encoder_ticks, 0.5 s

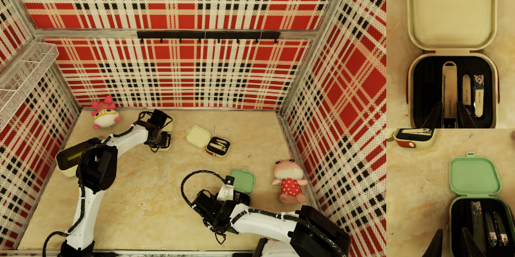R joints 56 74 29 -29 46 67, 219 -192 58, 69 -25 -68, -32 -95 1, 22. L joints -26 134 106 -37 -10 -20, 513 102 31, 45 -2 -89, -6 -100 0, 17. Camera -121 -60 883, 64 0 -76, 0 -100 1
2689,2888,2382,1714,2569,2814,22,1756,3571,3260,1629,1937,1821,17

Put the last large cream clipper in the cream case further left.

2691,2896,2379,1723,2569,2817,22,1756,3570,3258,1627,1936,1821,32
